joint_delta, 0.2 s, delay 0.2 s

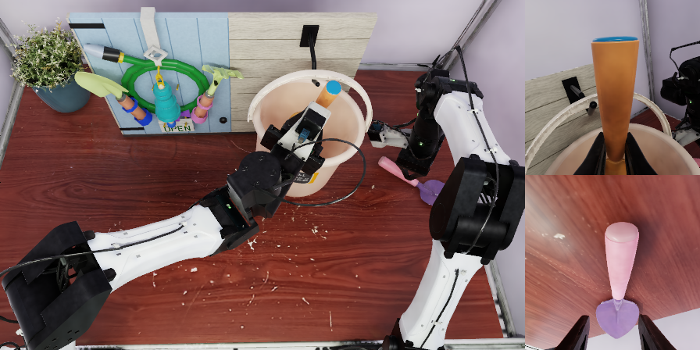R joints -10 126 106 -72 10 -67, 403 -406 69, -10 -16 -98, 84 -54 0, 43. L joints -57 111 76 42 -24 15, 380 -135 310, 84 -53 10, -50 -84 -19, 18. Camera -7 -7 861, 44 -6 -90, -2 -100 5

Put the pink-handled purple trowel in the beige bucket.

R490519460563495495501 L500500500500500500482
